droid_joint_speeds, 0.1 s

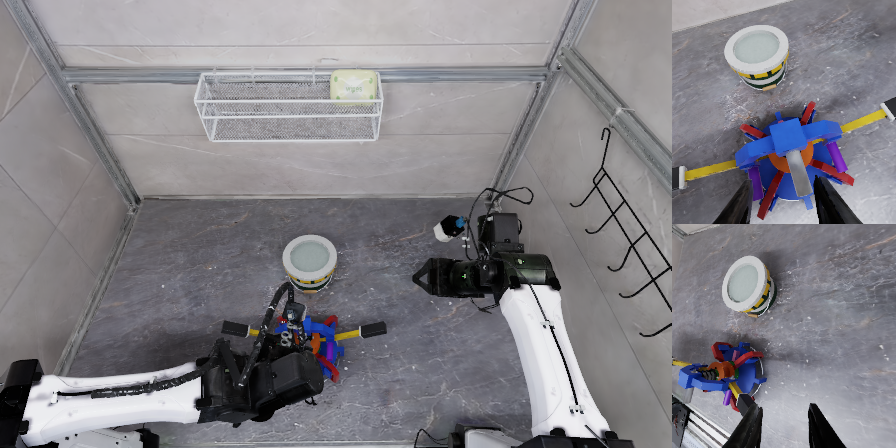R joints -3 70 70 -60 -30 0, 288 -239 237, 45 48 -76, 19 -88 -44, 33. L joints -77 79 58 -39 -44 -44, 188 24 178, 76 -19 -63, -30 -95 -9, 43. Camera -120 -51 885, 65 -1 -76, -2 -100 0

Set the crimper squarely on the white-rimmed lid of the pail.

[0.00, -0.01, 0.02, 0.02, 0.03, 0.11, 0.62, -0.06, 0.17, 0.10, -0.13, -0.13, -0.30, 0.52]
